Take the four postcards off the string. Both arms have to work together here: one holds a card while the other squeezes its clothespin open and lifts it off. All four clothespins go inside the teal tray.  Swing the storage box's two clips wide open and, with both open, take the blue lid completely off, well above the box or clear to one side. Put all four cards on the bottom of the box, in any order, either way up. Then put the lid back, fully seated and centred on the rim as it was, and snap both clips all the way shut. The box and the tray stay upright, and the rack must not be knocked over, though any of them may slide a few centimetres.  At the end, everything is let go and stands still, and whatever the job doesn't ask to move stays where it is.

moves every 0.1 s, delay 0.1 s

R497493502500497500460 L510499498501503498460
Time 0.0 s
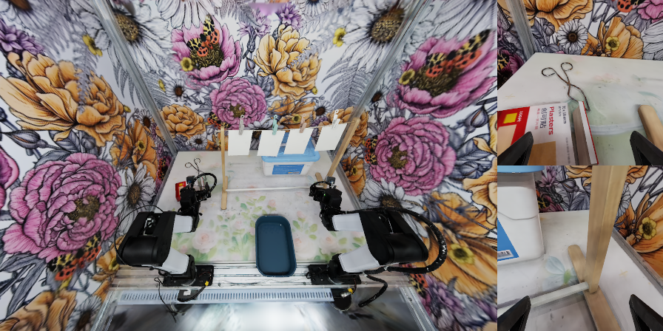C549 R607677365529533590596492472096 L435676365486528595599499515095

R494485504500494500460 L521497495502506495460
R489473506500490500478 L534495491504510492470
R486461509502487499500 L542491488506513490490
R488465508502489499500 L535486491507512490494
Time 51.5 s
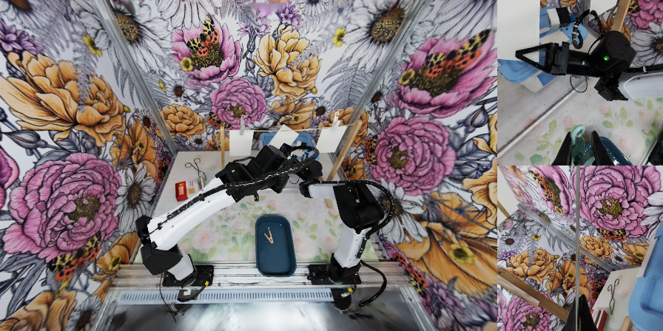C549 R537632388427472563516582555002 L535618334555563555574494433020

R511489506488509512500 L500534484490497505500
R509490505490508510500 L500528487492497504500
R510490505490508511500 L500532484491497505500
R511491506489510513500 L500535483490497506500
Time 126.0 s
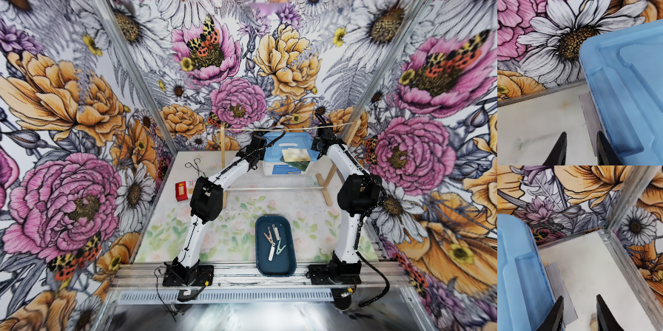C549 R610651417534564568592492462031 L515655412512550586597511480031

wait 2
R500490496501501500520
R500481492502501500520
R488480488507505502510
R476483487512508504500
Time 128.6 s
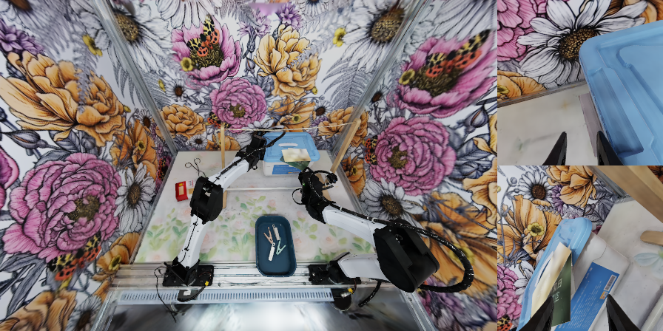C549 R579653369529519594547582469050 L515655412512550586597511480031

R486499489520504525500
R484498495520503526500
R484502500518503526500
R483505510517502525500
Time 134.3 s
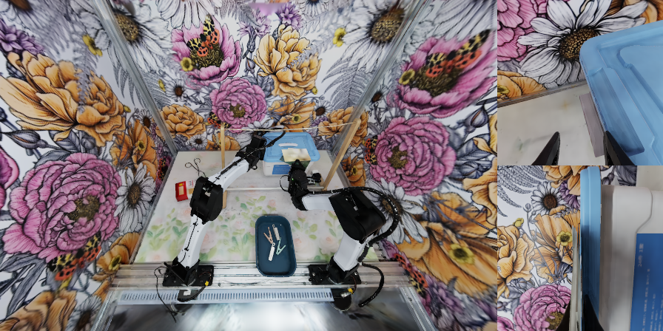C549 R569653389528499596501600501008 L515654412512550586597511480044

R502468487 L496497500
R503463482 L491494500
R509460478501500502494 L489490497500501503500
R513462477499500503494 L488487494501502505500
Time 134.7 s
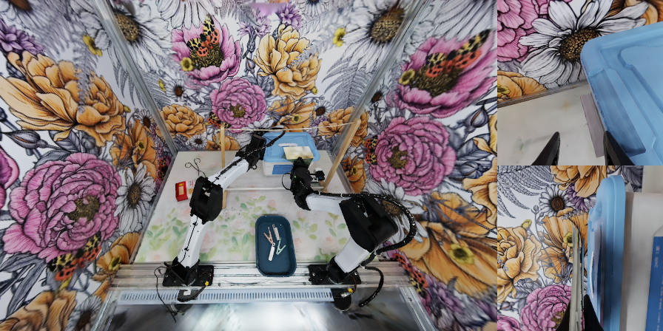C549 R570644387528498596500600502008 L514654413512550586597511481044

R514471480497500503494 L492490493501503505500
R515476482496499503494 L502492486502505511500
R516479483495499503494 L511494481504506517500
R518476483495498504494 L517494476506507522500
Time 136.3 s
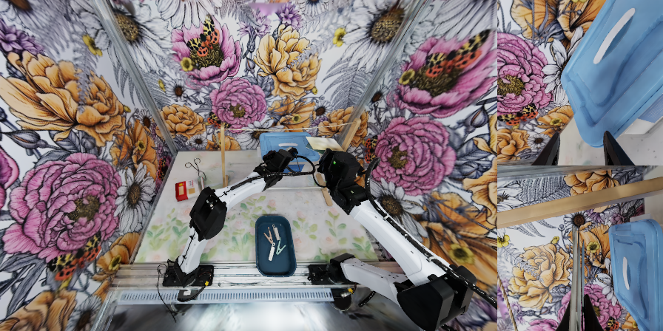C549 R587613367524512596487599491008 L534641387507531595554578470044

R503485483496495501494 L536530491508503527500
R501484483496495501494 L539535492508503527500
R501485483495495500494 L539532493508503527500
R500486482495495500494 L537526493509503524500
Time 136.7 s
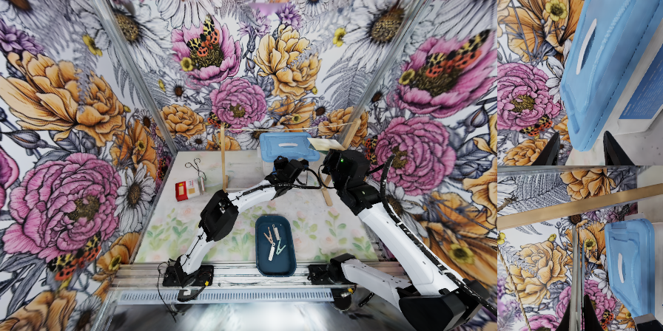C549 R587610364520518596487598485008 L545647383505526597531592474044

R500488482495495500494 L534522494509502521500
R500489484496496500494 L527520496507501518500
R501488482495495500494 L520518502506500514500
R501487480495494499494 L515517506504500511500
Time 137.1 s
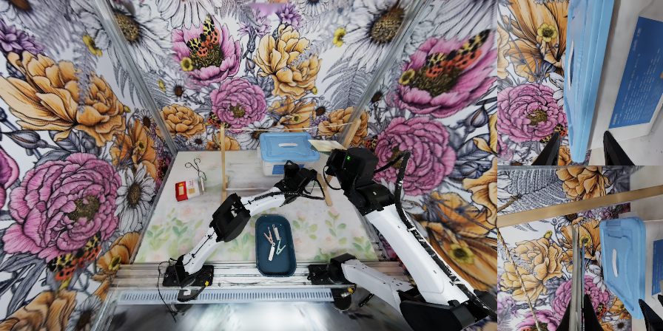C549 R587608360516524596488597478008 L555651380505519598510597480044

R501486479495494499494 L512517507503500508500
R500487480496495499494 L511517506502500506500
R499490483496495498494 L509517506502500505500
R499492485496496498494 L506517506501499503500
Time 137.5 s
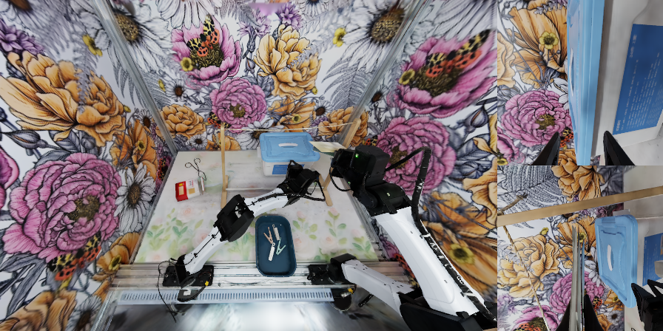C549 R587605356512529595488595472008 L558651381505517598503599483044

R500492485497496498494 L505517507
R501490485498496498494 L504517508
R501490486498496498494 L503518509
R501489489500497499494 L502520508
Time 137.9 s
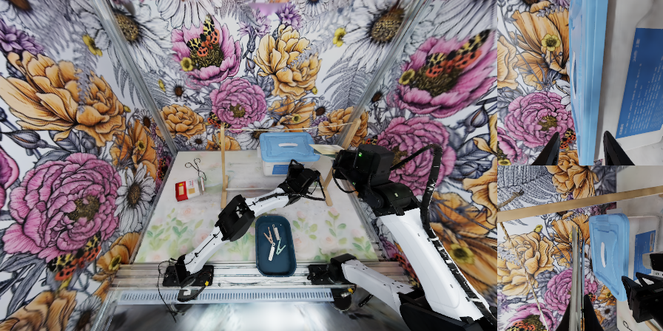C549 R587605353510534593490594467008 L559650382506515599502599485044

R501490491501497499494 L501522507
R501491493 L502522505
R501491494 L503521504
R500489494503499499494 L503522504
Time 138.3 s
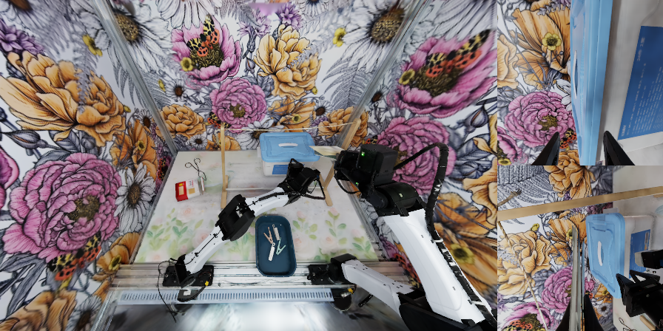C549 R587605352509537593491593464008 L558650383505515599503599485044

R501488494503499499494 L503521504
R501489495503499499494 L502520503
R501492497 L501511503
R500498499 L500501502
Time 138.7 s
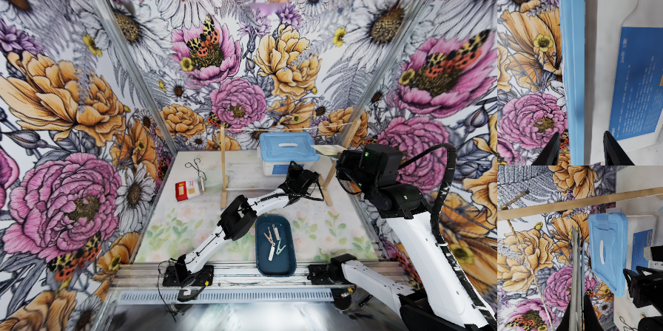C549 R587602350508534594492594466008 L559656384505517598500599483044

L499495501
L499494500
L499496500
L500497500
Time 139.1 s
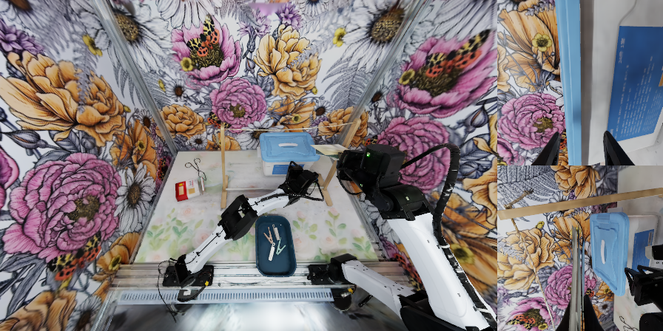C549 R587602350508534594492594467008 L559656384504516599500599484044

L500497499
L500497499
L500497500
L500497500
L500498499
L500497500
L500498500
L500498500
L500498500
L500498499
L500498499
L500498499
L500498505
L499497509
L499498512
L499504512
L501514511498501504500
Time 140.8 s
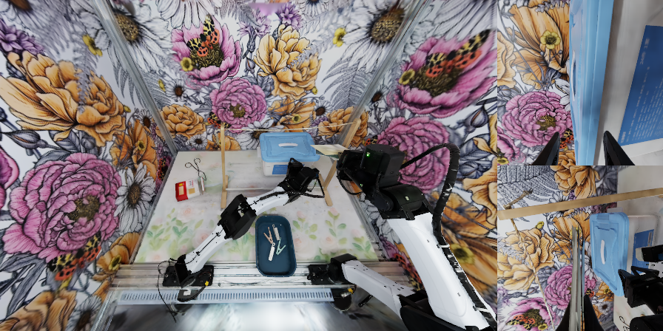C549 R588602350508534594492594467008 L558651387503513599505599487044

L504521510497502505500
L505526508496503506500
L505528507496503507500
L504527507496503507500
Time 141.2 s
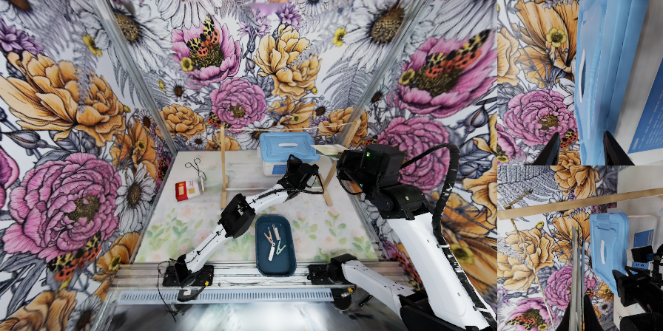C549 R588602350508534594492594467008 L558648389503512599507599488044

L505525505496502506500
L505524503496502506500
L505523502496502506500
L504524501496502506500
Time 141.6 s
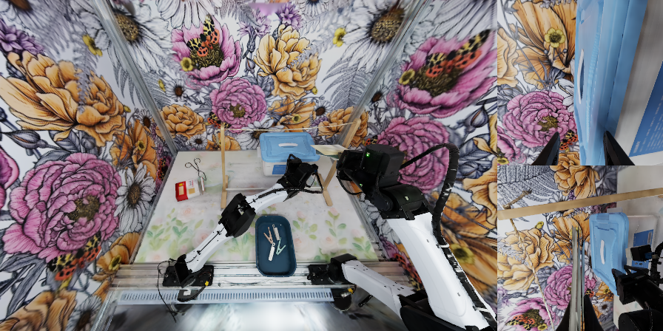C549 R588602350508534594492594466008 L558649391503512599506599488044

L504524501496502505500
L504523501496502505500
L503516501497502504500
L501507500
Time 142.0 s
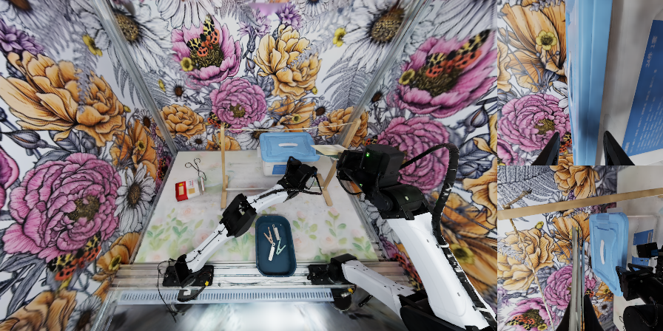C549 R588602350508534594492594466008 L559654391504515599501599485044

L500498500
L499495500
L499494500
L499495500
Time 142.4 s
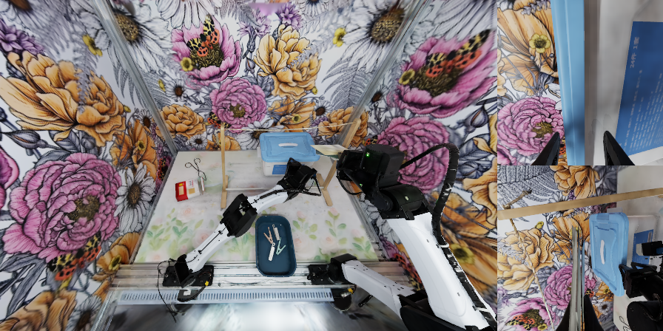C549 R588602350508534594492594466008 L559656391505517598499599483044

L499495500
L499495500
L499495500
L499495500
L499495500
L500495500
L500496499
L500496499
L500496499
L499497499
L499497499
L500497499
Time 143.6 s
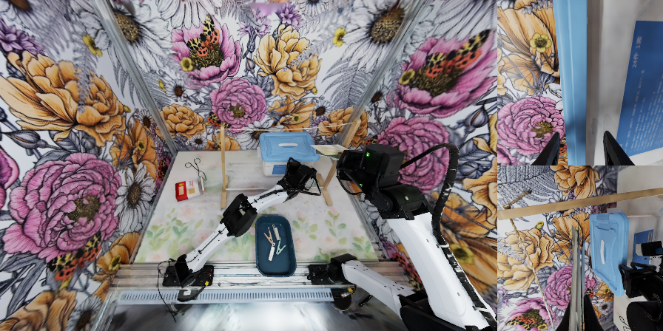C549 R588602350508534594492594467008 L559656391505516599500599484044

L500494500
L500494500
L500494500
L500494500
L500495500
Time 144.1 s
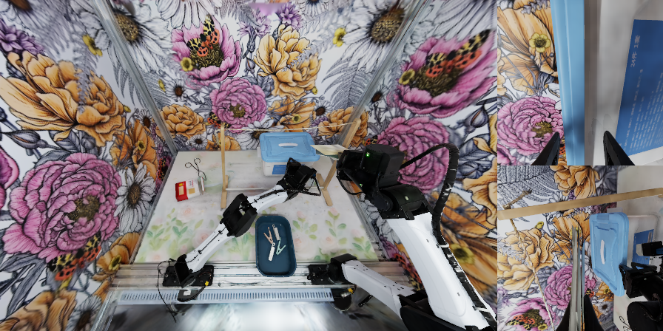C549 R588602350508534594492594467008 L559656391505516599500599484044

L500497500
hold
hold
L500497500500499500460
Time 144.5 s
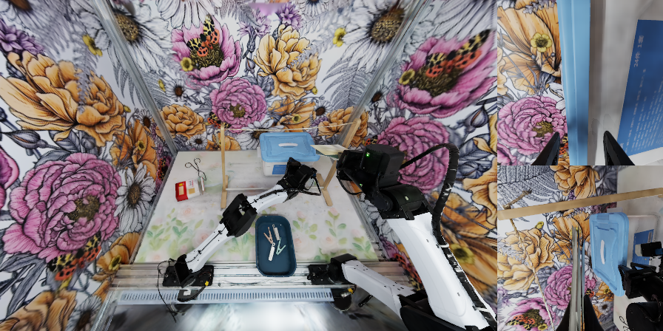C549 R588602350508534594492594467008 L559656391505516599500599484044

L500495500500499500460
L500496500500499500477
L500500500500499500488
L500501500500499499488
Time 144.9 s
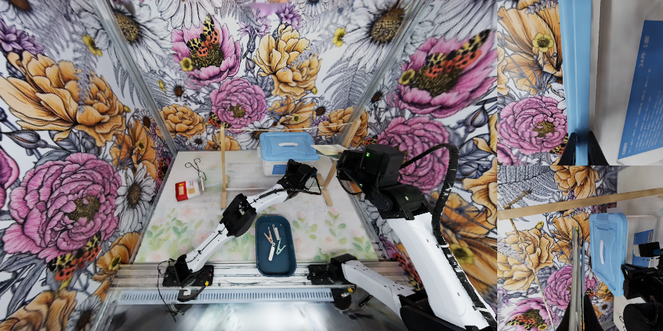C549 R588602350508534594492594467008 L559654391505516599500599484013

L500501500500499499488
hold
hold
hold
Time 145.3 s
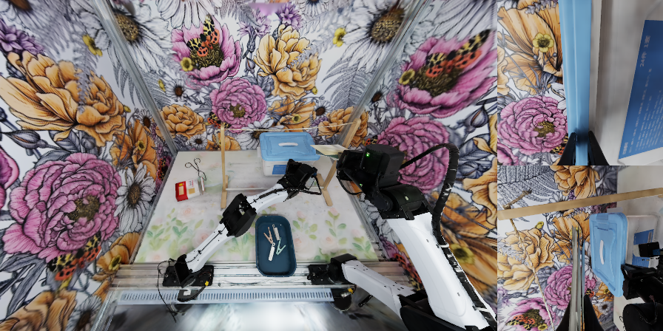C549 R588602350508534594492594467008 L559654391504516599500599484013

hold
hold
hold
hold
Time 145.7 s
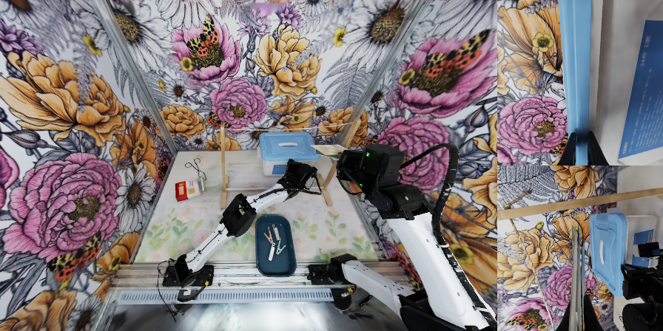C549 R588602350508534594492594467008 L559654391504517599500599483013

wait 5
L500502500
L500502500
L500502501
L500502501
L500502501
L500502501
L500502500
hold
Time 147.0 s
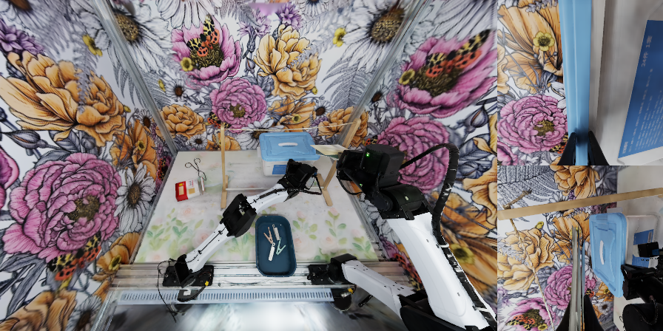C549 R588602350508534594492594467008 L559654391504516599501599484013

hold
hold
L500502500
L500502500
L500502500
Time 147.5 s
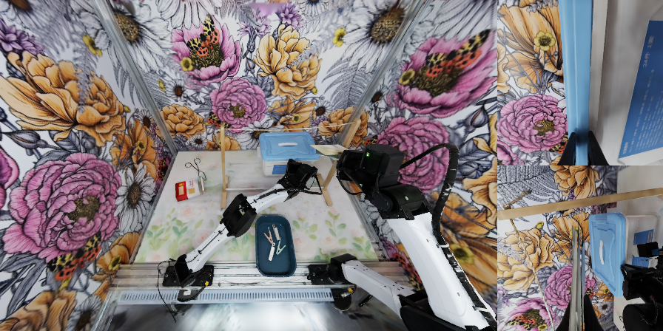C549 R588602350508534594492594467008 L559653391504516599502599484013

L500503498
L500503497
L500505496
L500506495
L500505495
L499504496
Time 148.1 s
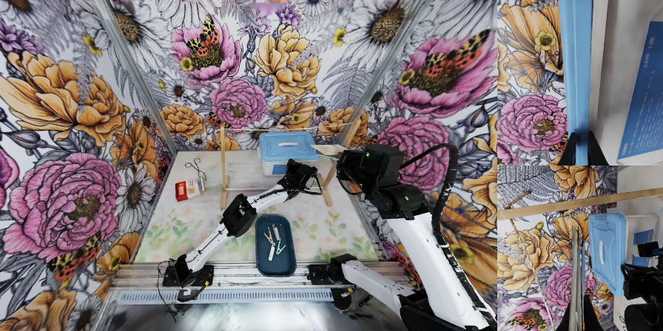C549 R588602350508534594492594467008 L559654391504514599503599486013

L499504496498501502490
L499504496498501502490
L499504496498501503490
L499503497498501503490
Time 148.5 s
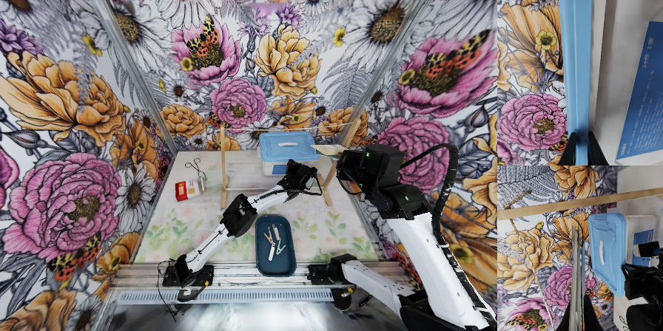C549 R588602350508534594492594467008 L559654391503514599503599486013

L499503497497501503490
L499501498498501502490
L499500498
hold
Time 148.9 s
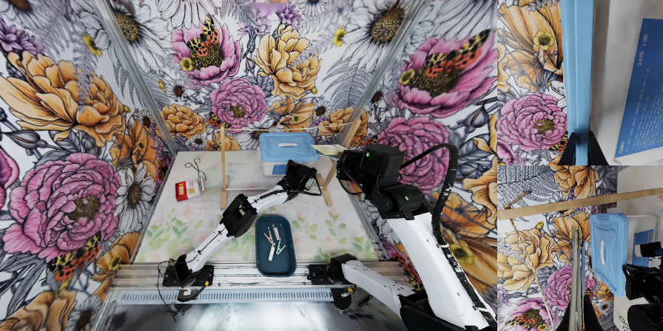C549 R588602350508534594492594467008 L558655390503515599501599485013

hold
hold
hold
hold
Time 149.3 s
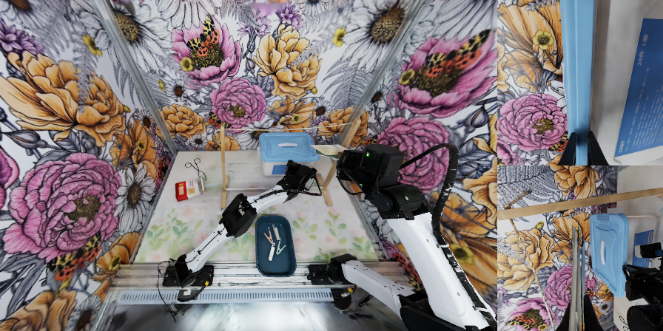C549 R588602350508534594492594467008 L558655390503515599501599485013

L501500500500500501522
L501500500500500501522
L501499500500500500517
L501496501
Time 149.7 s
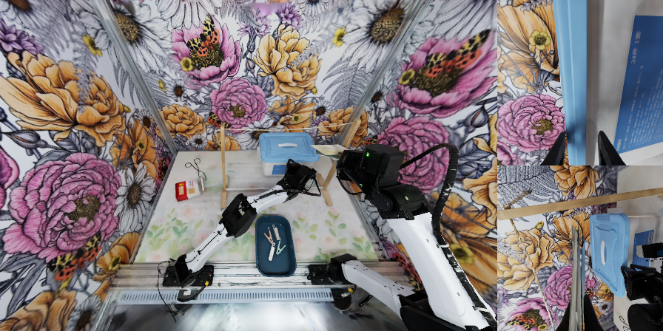C549 R588602350508534594492594467008 L558656390503517598499599483033

L502495501
L502494501
L502494501
L501494501
L501494503
L501495505
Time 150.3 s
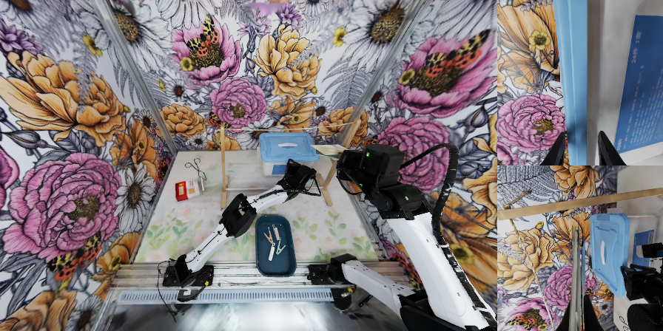C549 R588602350508534594492594467008 L558656390503517599499599483034

L502496504
L502502503
L502509502
L502511501
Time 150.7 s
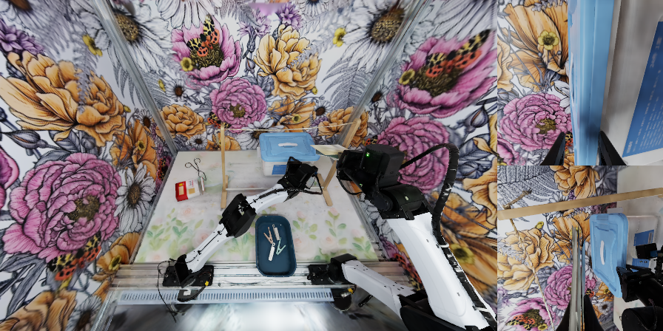C549 R588602350508534594492594467008 L558652390504515599502599485034

L501511502
L501511502
L501511502
L501511501
L501510501
L500507501
L500504501
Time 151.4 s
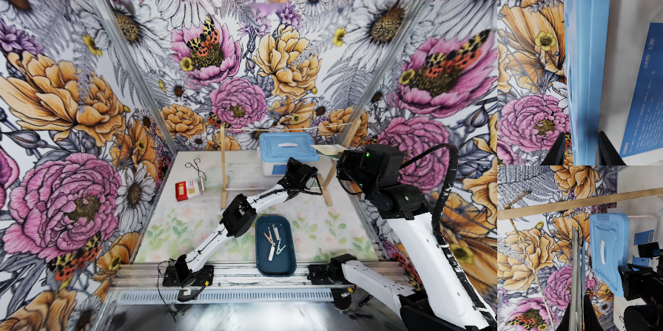C549 R588602350508534594492594467008 L559653390504515599502599485034

L500504501
L500503501
L500503500
hold
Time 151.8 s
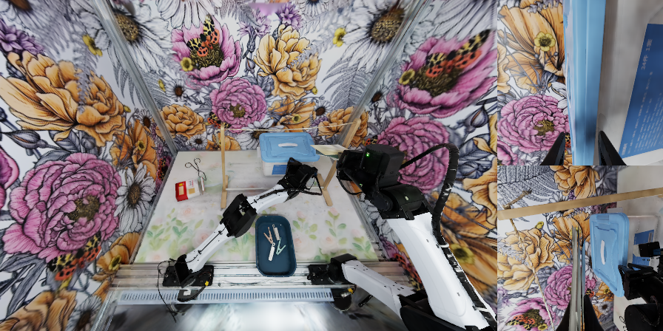C549 R588602350508534594492594467008 L559654390504515599501599485034

hold
hold
L499501501
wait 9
L500500500500500500466
L500500500500500500466
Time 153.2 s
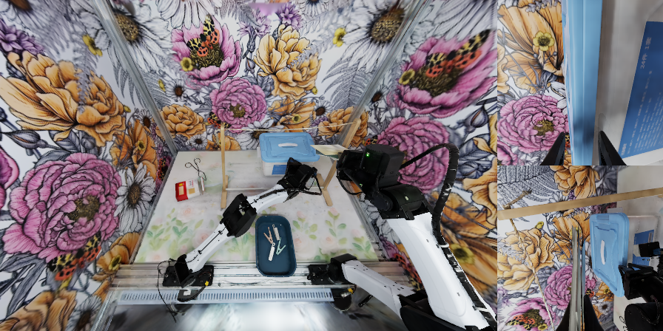C549 R588602350508534594492594467008 L559654391504516599501599484024

L500499500500500500486
L500499500500500500487
L500499500500500500487
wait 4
L500499500500500500521
L500499500500500500521
L500499500500500500517
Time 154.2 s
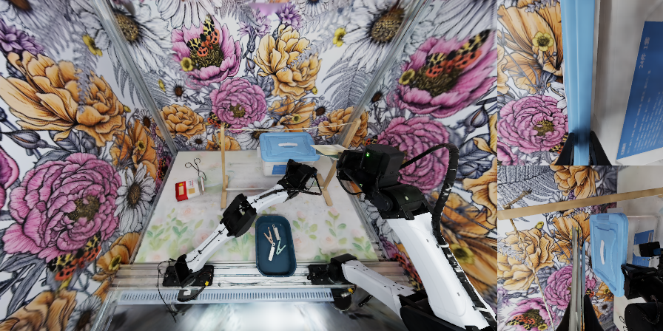C549 R588602350508534594492594467008 L559654391504516599501599484025

hold
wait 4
L500501501
L500501502
L500501502
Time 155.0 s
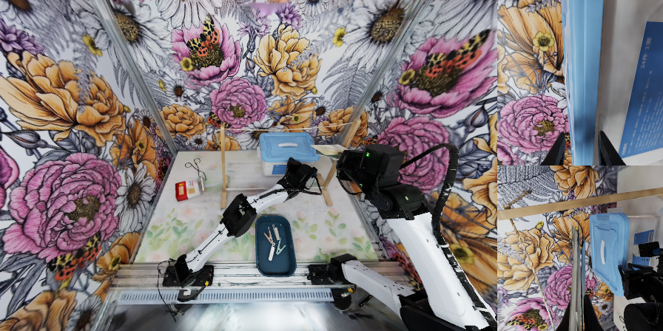C549 R588602350508534594492594467008 L559654391504516599501599484033

L500501501
hold
hold
hold
L500501500500500500466
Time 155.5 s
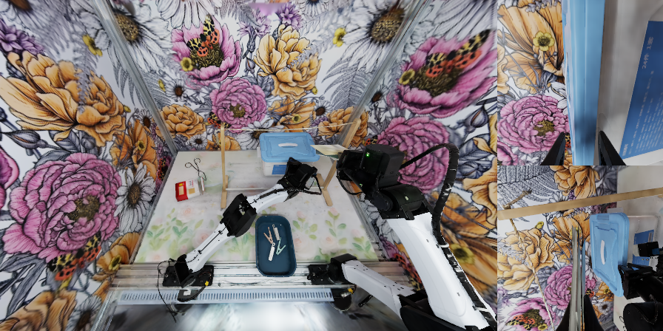C549 R588602350508534594492594467008 L559654391504516599501599484033

L500501500500500500466
L500499500501500499486
L500499500501500499487
L500499500501500499487
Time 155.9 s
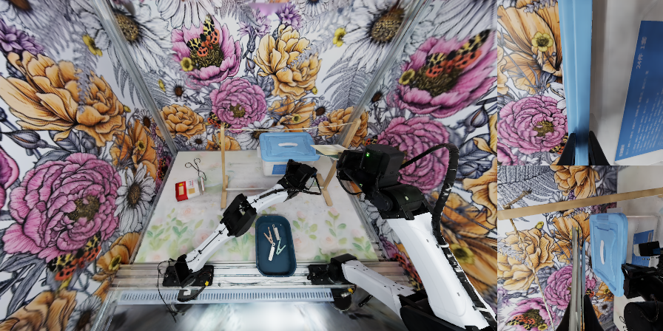C549 R588602350508534594492594467008 L559655391504516599500599484014

hold
hold
hold
hold
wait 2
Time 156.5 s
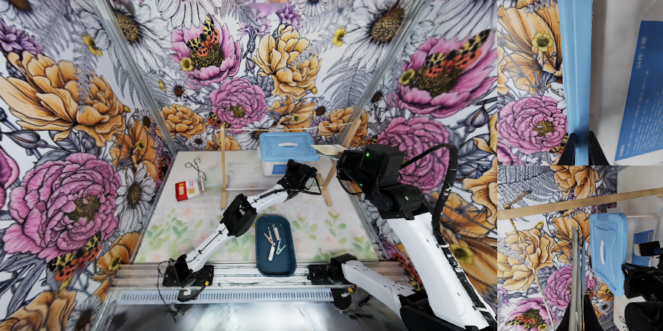C549 R588602350508534594492594467008 L559655391504516599500599484014

L500498500
L500498500
L500501500
L500503500
L500503498
L500503497
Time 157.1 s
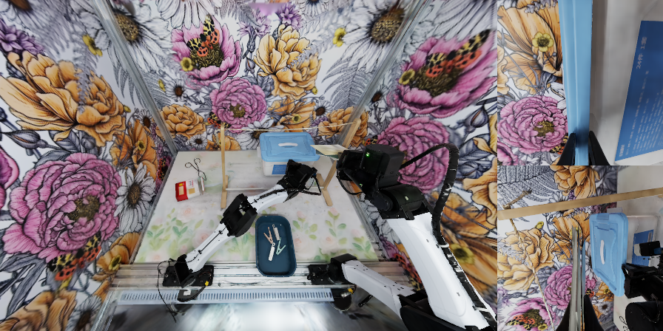C549 R588602350508534594492594467008 L559655391504515599500599485014

L500502496
L499501496
L499501496
L499500496
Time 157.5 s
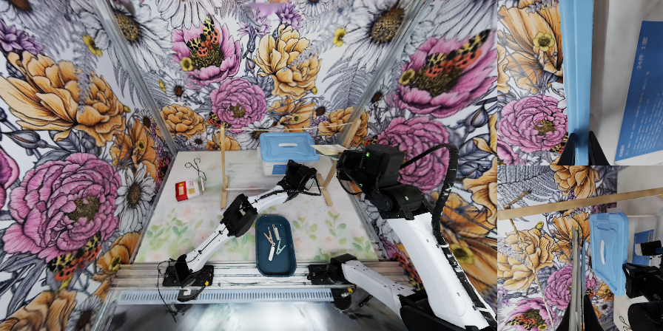C549 R588602350508534594492594467008 L559655391504514599501599486014

L499496496
L499492496
L499487496
L499483496
L499483496
L499483496
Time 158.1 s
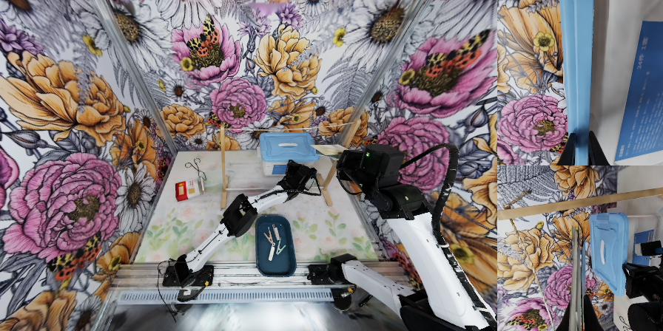C549 R588602350508534594492594467008 L559655391504514599501599486014

L499484496
L499484496
L499485496
L499486496
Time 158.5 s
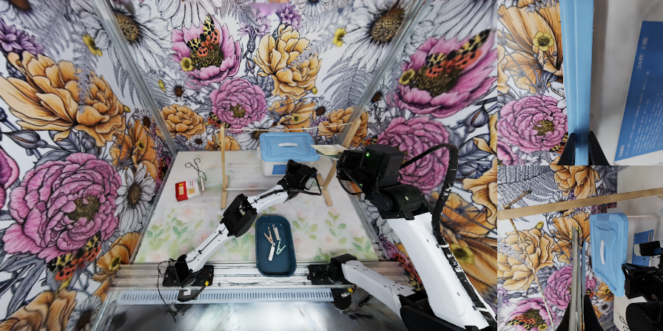C549 R588602350508534594492594467008 L559655391504515599501599485014

L499487497
L499488498
L499490500
L500490500
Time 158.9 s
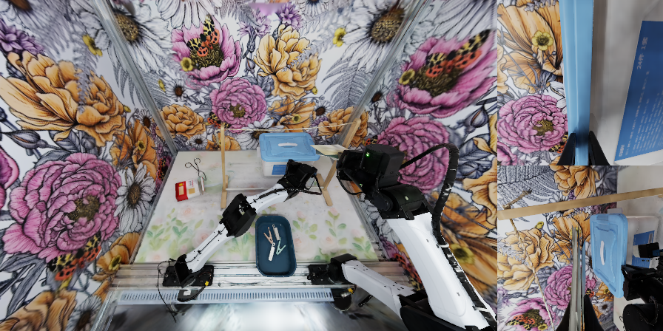C549 R588602350508534594492594467008 L558654390504517598501599483014

L500491500
L500491500
L500492501
L500492501
L500492500
